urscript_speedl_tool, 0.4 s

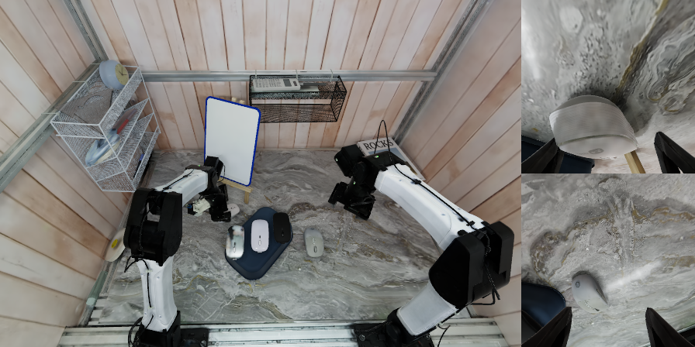R 270 642 378, 5 99 12, 85 2 -53, 67. L -132 774 456, 25 96 8, -21 -3 98, 83. Camera 800, 0 77 63, 100 0 0

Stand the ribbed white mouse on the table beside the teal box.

speedl(in_tool([0.033, 0.038, 0.002, 0.00, 0.01, 0.06]), a=5) # right
rq_move(65) # right
speedl(in_tool([0.002, -0.001, 0.001, 0.00, 0.00, 0.00]), a=5) # left
rq_move(18) # left
